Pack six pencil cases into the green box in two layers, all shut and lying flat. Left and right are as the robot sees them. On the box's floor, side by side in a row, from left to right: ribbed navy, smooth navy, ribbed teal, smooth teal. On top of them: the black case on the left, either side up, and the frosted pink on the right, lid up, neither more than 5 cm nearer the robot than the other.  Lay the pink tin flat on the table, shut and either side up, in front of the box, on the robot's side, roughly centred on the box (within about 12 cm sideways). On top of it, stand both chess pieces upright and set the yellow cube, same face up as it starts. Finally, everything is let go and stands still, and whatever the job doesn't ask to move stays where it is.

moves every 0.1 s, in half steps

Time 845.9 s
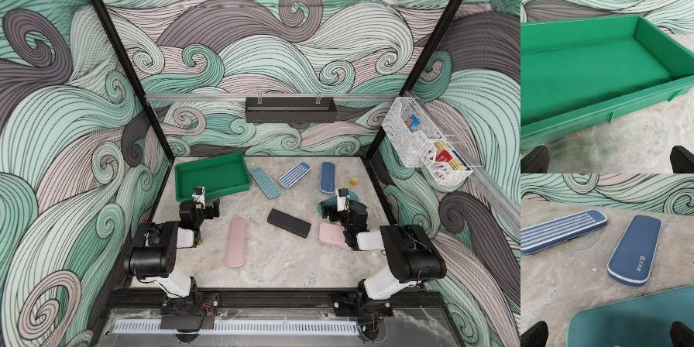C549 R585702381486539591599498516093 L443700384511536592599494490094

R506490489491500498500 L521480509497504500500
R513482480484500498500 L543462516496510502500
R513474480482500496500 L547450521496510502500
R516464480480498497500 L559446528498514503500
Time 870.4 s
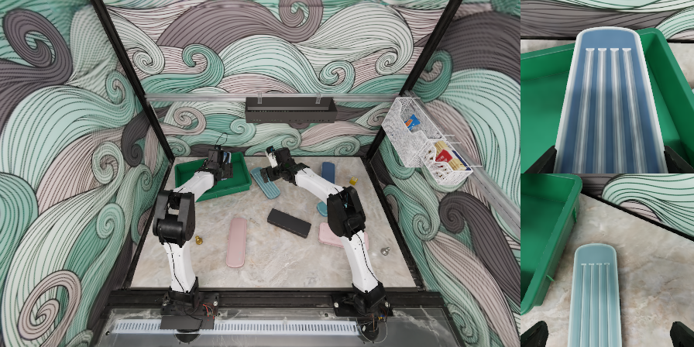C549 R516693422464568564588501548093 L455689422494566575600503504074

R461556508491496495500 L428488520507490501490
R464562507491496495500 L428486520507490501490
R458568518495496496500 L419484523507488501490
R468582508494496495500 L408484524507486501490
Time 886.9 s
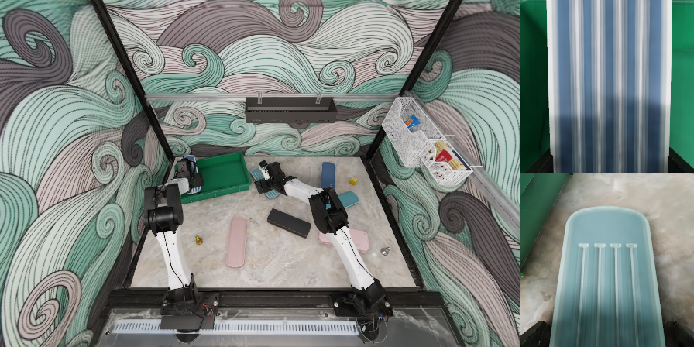C549 R509721425464571560586500550093 L413713421478574563596503529075

L510408477491500498490
L511400483496500499490
L508398503507500501490
L504398521518500504490
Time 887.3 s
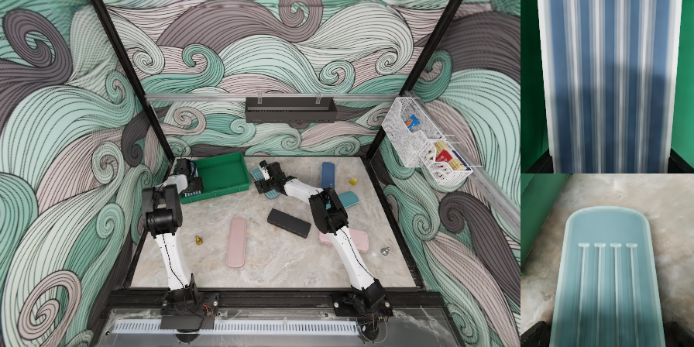C549 R509721425465572560586500550093 L415714412481585549596505528075

L498392542529500505490
L495380565541500506490
L493378568543500506490
L493378571543500506490
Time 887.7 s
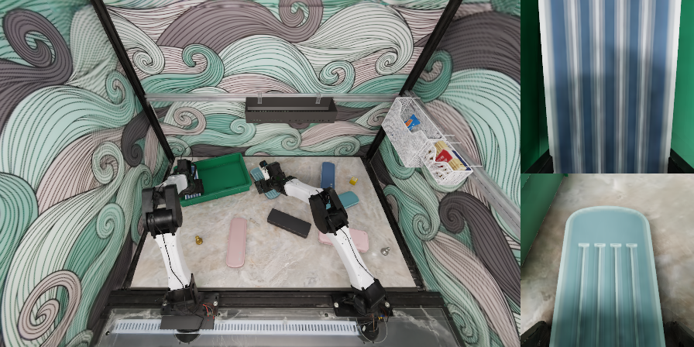C549 R509721425465572560586500550093 L416716409482588544596506528075

L492378572545500507490
L492382572545500507490
L491394567542500508490
L492418559536500506490
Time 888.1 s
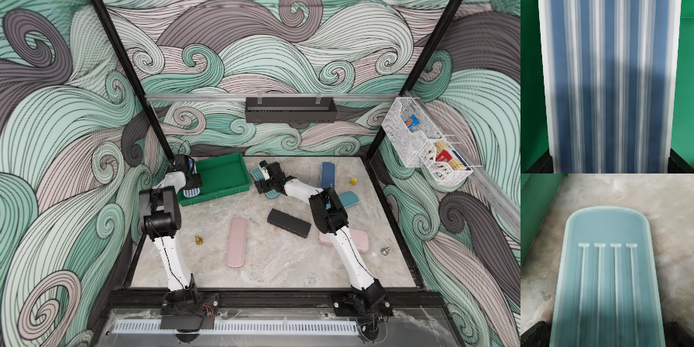C549 R509721425465572560586500550093 L415705413481583552596505528075

L494452546526500505490
L497484530516500502490
L498498519509500502490
L500502513
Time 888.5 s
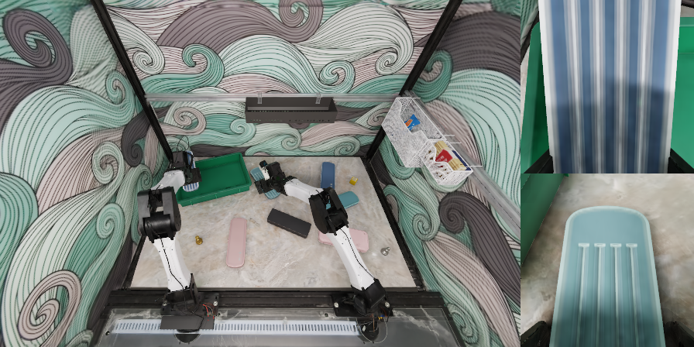C549 R509721425465572560586500550093 L414700417480578559596503528075

L499508507
L500510503
L501514498
L501514496
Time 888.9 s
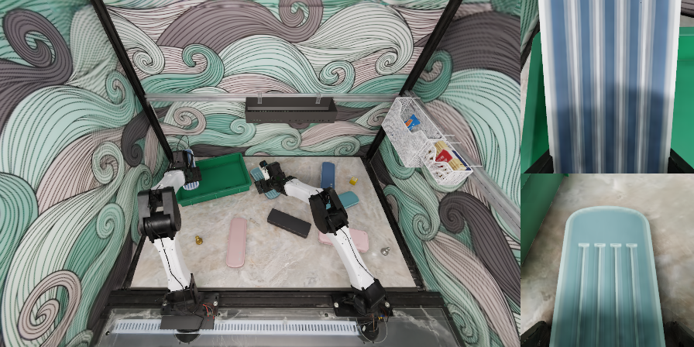C549 R509721425465572560586500550093 L415699418480577561596503528075

L501516496
L499514494
L501514496
L499514494
L501514496
L501510496
L501506496
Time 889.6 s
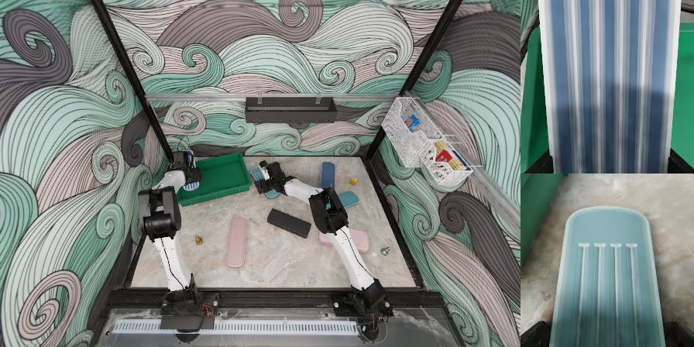C549 R509721425465572560586500550093 L415700418480577560596503528075

L500504497
L501504496
L501504496
L501504496
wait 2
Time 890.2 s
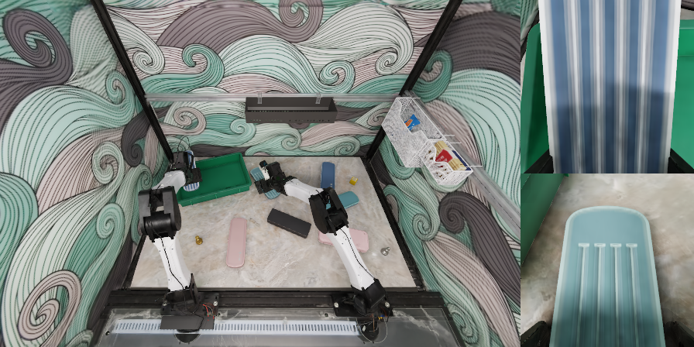C549 R509721425465572560586500550093 L415701418480577560596503528075

hold
L502504491494500498490
L501506483488500496490
L503508477484498495490
L503506474481498495490
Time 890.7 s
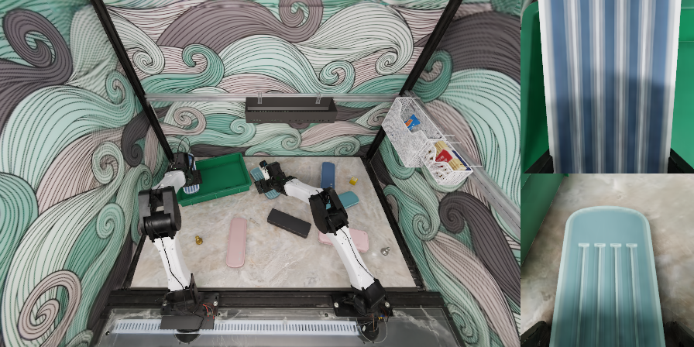C549 R509721425465572560586500550093 L415703415480581556596504528075

L501496486488498496490
L500492490490498497490
L500492490491498495490
L502492491491498495490
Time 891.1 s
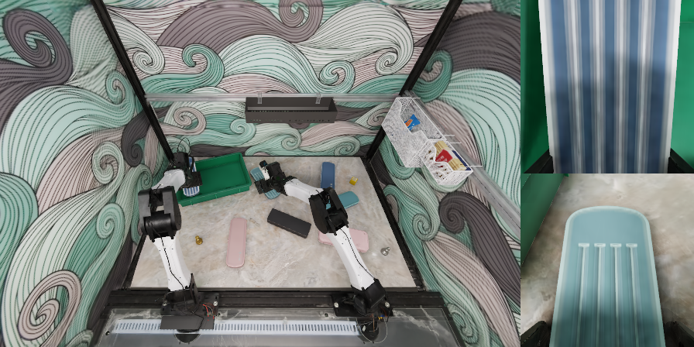C549 R509721425465572560586500550093 L416704412482585549596505528075

L500494490489498494490
L500496490488498496490
L501496488488498496490
L501494493492498497490
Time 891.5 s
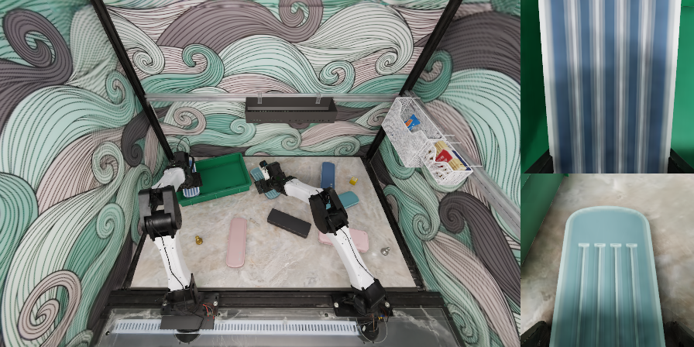C549 R509721425465572560586500550093 L416705409483589543596505529075

L498492496
L499490502
L498490503
L498490503
L498490503
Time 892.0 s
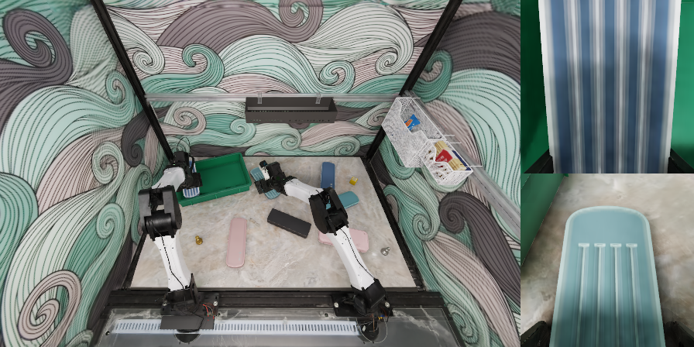C549 R509721425465572560586500550093 L416705409483589542596505529075

L498490503
L499494502
L500496503
hold
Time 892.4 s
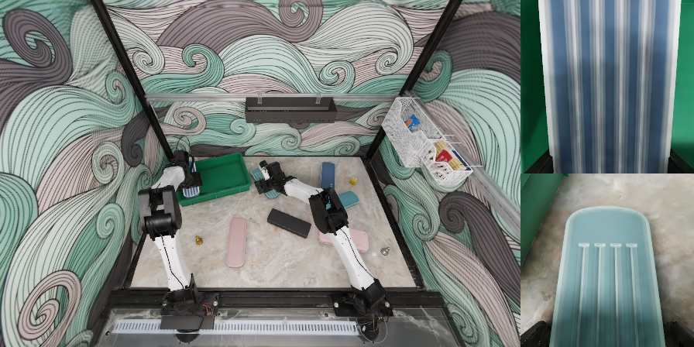C549 R509721425465572560586500550093 L416704409484589542596504529075

L499498504
L498498503
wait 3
L502504497497500498490
L505508494494502498490
L507516491494500498490
L507522488
L504528488
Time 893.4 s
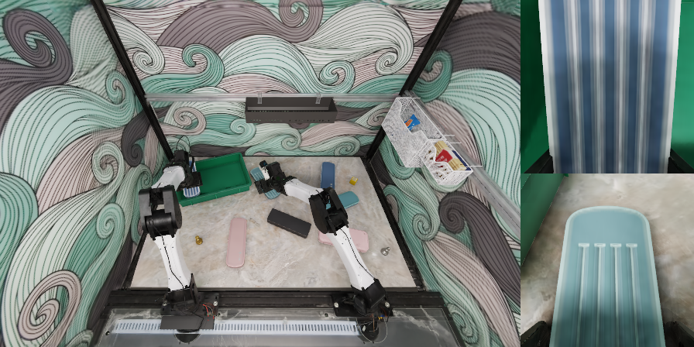C549 R509721425465572560586500550093 L417705409484590541596504529075

L503536487
L503546487
L501552488493500499490
L501554488491500498490
